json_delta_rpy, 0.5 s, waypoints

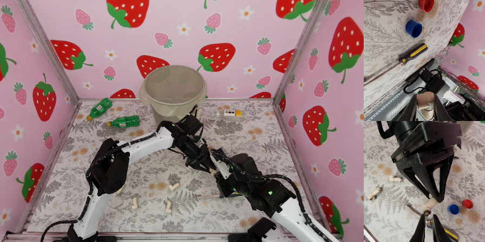R 195 -171 158, 57 40 -72, 58 -82 1, 13. L 241 -152 126, -43 -71 -56, 15 -67 73, 23. Camera -146 -43 875, 64 0 -76, -1 -100 -1

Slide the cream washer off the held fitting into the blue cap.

{"right": {"position": {"x": -1.4, "y": 1.5, "z": -2.8}, "rotation": {"roll": 0.3, "pitch": -0.4, "yaw": 0.0}, "grip": 0.12}, "left": {"position": {"x": 0.7, "y": 0.4, "z": -1.2}, "rotation": {"roll": -0.1, "pitch": 0.2, "yaw": -0.1}, "grip": 0.13}}
